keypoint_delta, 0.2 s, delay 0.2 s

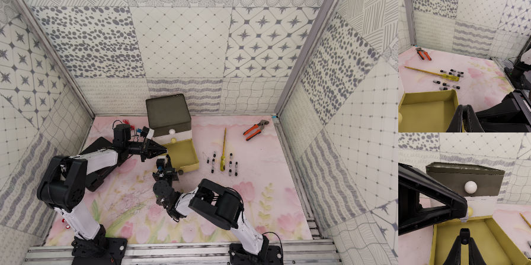R -130 757 427, -1 1 100, 100 -8 1, 10. L -145 718 451, 100 9 -2, 0 -21 -98, 8. Camera 908, 1 79 61, 100 -1 0

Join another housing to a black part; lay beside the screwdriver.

R500505501508501499487502499 L499499495501505513500502497
